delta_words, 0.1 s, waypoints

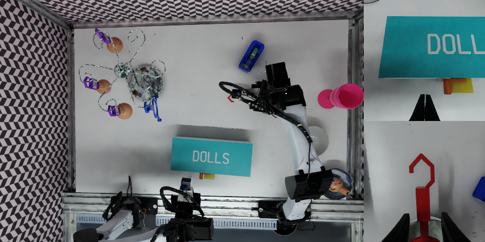R 161 990 63, -35 94 3, 8 0 100, 41. L -68 954 -249, 8 76 64, 100 -3 -8, 0. Camera 1071, -10 99 -2, 100 10 0

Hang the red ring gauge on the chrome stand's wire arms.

R left 11 down 12 away 3 tipaway 1 close 1 L left 79 up 21 away 25 cw 3 tipleft 6
